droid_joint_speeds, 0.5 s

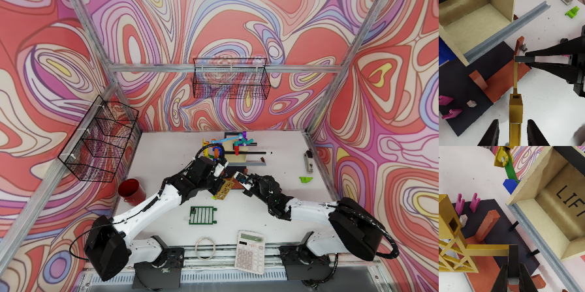R joints 42 81 26 37 5 -31, 308 -52 144, 77 56 -31, 63 -58 51, 10. L joints -41 73 56 -26 6 -1, 264 46 189, 45 -55 -70, -70 -71 10, 27. Camera -123 65 890, 64 -2 -77, -2 -100 1

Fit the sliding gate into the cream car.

[0.00, 0.00, 0.00, 0.00, 0.00, 0.00, 1.00, 0.00, -0.04, 0.02, -0.07, -0.01, 0.00, 0.70]
